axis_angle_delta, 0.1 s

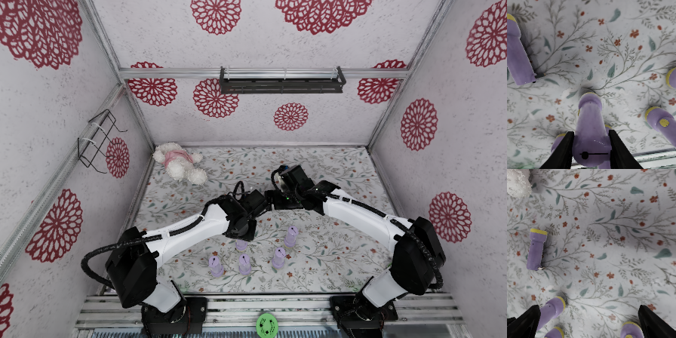R 315 -30 168, 41 42 -81, 25 -91 -34, 93. L 216 91 130, 24 -4 -97, -21 -98 -1, 37. Camera -131 53 888, 64 -1 -77, -1 -100 0

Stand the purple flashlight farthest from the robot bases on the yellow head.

right position: 0.0 0.0 0.0; gripper: 9.4
left position: -0.1 0.1 -0.9; rotation: 0.18 0.05 -0.98 0.6; gripper: 0.0
